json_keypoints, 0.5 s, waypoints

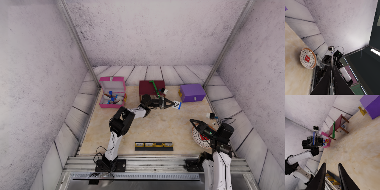R 225 -249 203, 77 61 -19, 21 -52 -83, 29. L 328 -124 260, -20 -97 15, -31 21 93, 2. Camera -139 71 902, 65 2 -76, 0 -100 -2
{"right": {"points": [132.2, -322.6, 225.5, 219.4, -236.6, 223.4, 229.6, -262.1, 182.6]}, "left": {"points": [352.7, -8.3, 242.1, 324.9, -122.0, 270.7, 331.8, -126.7, 250.0]}}

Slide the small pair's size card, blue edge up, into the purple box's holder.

{"right": {"points": [162.9, -270.8, 248.3, 253.1, -201.1, 293.4, 270.6, -212.3, 248.1]}, "left": {"points": [352.6, -8.3, 242.1, 325.3, -122.3, 269.6, 331.5, -126.5, 251.1]}}
